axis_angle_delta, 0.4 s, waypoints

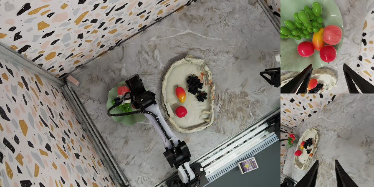R 261 -260 172, 68 34 -64, -4 -86 -50, 38. L 494 306 123, 31 -2 -95, 93 -18 31, 74. Camera 335 385 1430, 11 -7 -99, -50 -86 0

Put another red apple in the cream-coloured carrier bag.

right position: 0.0 0.0 0.0; rotation: -0.14 0.49 0.86 0.1
left position: 1.1 0.2 -1.5; rotation: 0.43 -0.70 0.56 0.8; gripper: 7.6
